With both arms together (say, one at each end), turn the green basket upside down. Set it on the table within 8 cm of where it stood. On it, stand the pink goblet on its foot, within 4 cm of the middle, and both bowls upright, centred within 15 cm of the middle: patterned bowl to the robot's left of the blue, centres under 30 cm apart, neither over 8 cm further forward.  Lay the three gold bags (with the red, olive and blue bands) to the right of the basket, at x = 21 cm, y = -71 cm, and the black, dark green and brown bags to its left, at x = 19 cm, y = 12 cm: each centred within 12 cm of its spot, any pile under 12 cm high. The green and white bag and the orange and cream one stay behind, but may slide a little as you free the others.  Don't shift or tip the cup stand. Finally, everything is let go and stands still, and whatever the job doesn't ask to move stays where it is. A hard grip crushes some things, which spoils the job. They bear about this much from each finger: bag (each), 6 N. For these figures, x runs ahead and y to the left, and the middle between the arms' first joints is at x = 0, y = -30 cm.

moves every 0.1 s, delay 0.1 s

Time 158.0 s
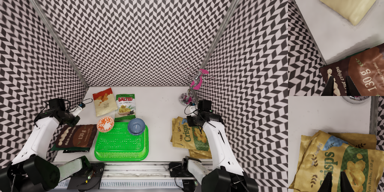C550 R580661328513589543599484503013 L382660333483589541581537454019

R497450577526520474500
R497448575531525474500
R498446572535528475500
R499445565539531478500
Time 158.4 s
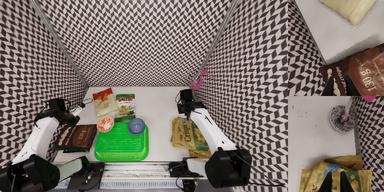C550 R574653351537575555592462491013 L382660333483589541581537454019

R500444560542532481500
R500444552545533486500
R499444547547532489500
R498446541548531495500
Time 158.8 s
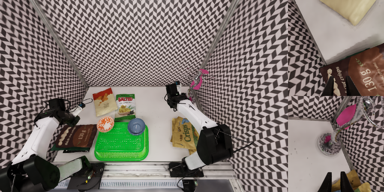C550 R571644370562548562578452459013 L382660333483589541581537454019

R497448537549529499500
R497451533550527504500
R497455530550524506500
R498464518538518506500
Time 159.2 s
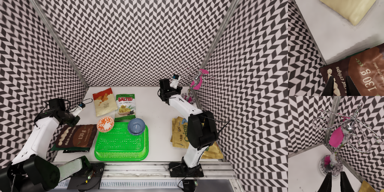C550 R569635383577521560563472428013 L382660333483589541581537454019

R498472507527513504500
R498478498517509503500
R498483497513506502500
R497487498509505501500
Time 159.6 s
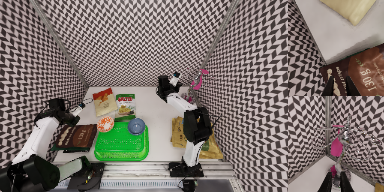C550 R570630387582511555557490418013 L382660333483589541581537454019

R497489498508504501500
R497491499506503501500
R498495500504502500500
hold
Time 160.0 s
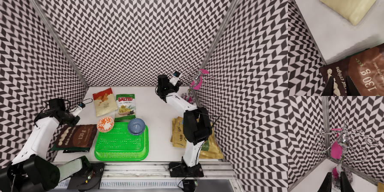C550 R569627387584508554554496416013 L382660333483589541581537454019

R500502500
R499503500
R500502500
R500502500
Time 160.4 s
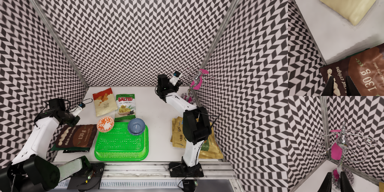C550 R569626387585507553553499415013 L382660333483589541581537454019

R500503500
R500503500
R500502500
R500503500
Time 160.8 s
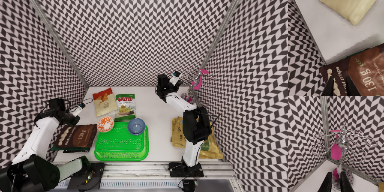C550 R569626387585507553553498415013 L382660333483589541581537454019

R500502500
R500503500
R500502500
hold
hold
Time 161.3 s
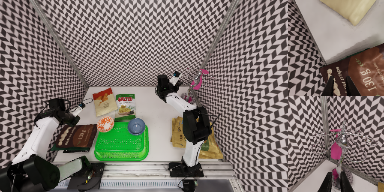C550 R569627387585507553553498415013 L382660333483589541581537454019

hold
R512502509499500501495
R524503517500500501495
R523502517
R531499519501499500500
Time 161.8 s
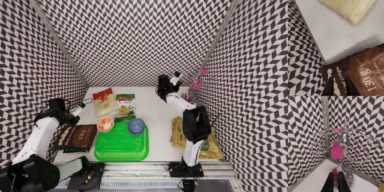C550 R572629389584508553553496416006 L382660333483589541581537454019

R533494520502497501500
R529491506503492501500
R524492491503487501500
R519492479503482500500
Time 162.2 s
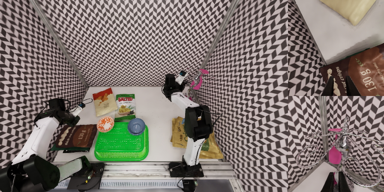C550 R582632391583510555556494417006 L382660333483589541581537454019

R517479475506478501500
R521469479510477502500
R524470482510476502500
R524476488508475501500
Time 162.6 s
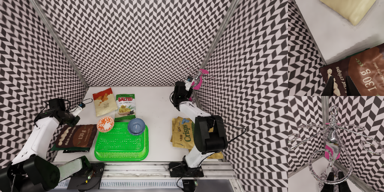C550 R588635383573513567568492427006 L382660333483589541581537454019

R523480491507473501500
R523479495507472501500
R522480498506471500500
R520481503506470500500
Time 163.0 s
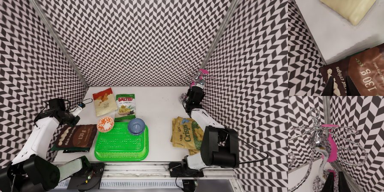C550 R602633376557514581582497443006 L382660333483589541581537454019

R518483505506469499500
R517484509505469499500
R517484514505469499500
R517483521505469499500
